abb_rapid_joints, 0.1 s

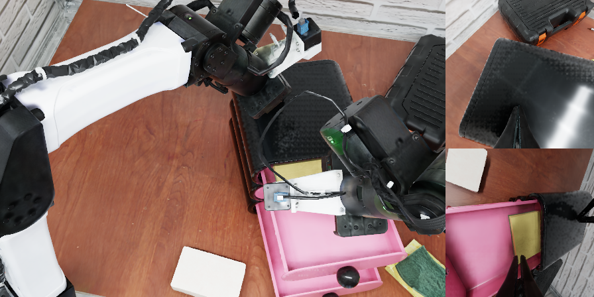R joints 55 73 68 -56 10 -56, 207 -73 210, 41 27 -87, 85 22 47, 2. L joints -33 101 88 -40 12 16, 368 15 201, 37 -50 -79, -80 -60 0, 0. Camera -101 24 766, 53 9 -84, 18 -98 1
T_ROB_R: MoveAbsJ [54.7,73.2,68.2,-56.5,10.5,-55.8], vmax, fine, tool0;
T_ROB_R: g_MoveTo 2.4;
T_ROB_L: MoveAbsJ [-33.4,101.0,88.2,-40.2,11.6,15.8], vmax, fine, tool0;
T_ROB_L: g_MoveTo 0.0;

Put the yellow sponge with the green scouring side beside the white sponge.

T_ROB_R: MoveAbsJ [48.1,72.7,59.8,-42.0,6.1,-68.5], vmax, fine, tool0;
T_ROB_R: g_MoveTo 0.0;
T_ROB_L: MoveAbsJ [-33.5,102.0,88.2,-41.6,11.1,16.0], vmax, fine, tool0;
